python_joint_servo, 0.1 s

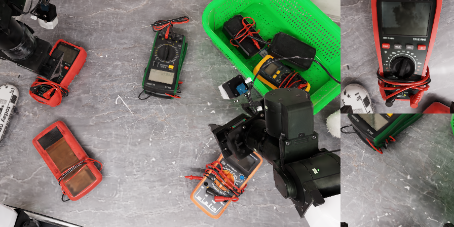R joints 28 89 64 -27 -12 -14, 347 -77 154, 44 48 -76, 73 -68 -1, 79. L joints 10 109 94 -71 -2 18, 374 375 124, 7 5 -100, -14 -99 -6, 87. Camera 153 3 750, 28 7 -96, 25 -97 0
right.servo_j([0.494, 1.547, 1.123, -0.464, -0.209, -0.252])
right.gripper.move(0.079)
left.servo_j([0.172, 1.905, 1.644, -1.237, -0.036, 0.319])
left.gripper.move(0.087)

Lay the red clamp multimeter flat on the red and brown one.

right.gripper.move(0.078)
left.servo_j([0.175, 1.938, 1.669, -1.234, 0.022, 0.352])
left.gripper.move(0.088)
